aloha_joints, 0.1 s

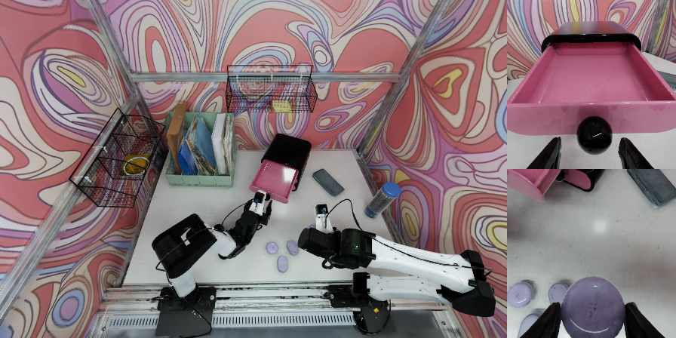R joints 69 60 51 -64 39 61, 170 -155 176, 67 0 -74, 3 -100 3, 51. L joints -50 99 30 60 -24 -4, 327 19 136, 89 -43 -15, -43 -90 -1, 48. Camera -127 67 881, 64 -1 -77, -1 -100 0
[-0.870, 1.728, 0.521, 1.043, -0.417, -0.063, 0.50, 1.210, 1.046, 0.889, -1.115, 0.682, 1.056, 0.53]

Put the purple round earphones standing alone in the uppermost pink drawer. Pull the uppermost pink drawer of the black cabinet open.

[-0.890, 1.582, 0.448, 0.932, -0.412, -0.068, 0.50, 1.050, 1.108, 1.005, -0.968, 0.605, 0.794, 0.36]
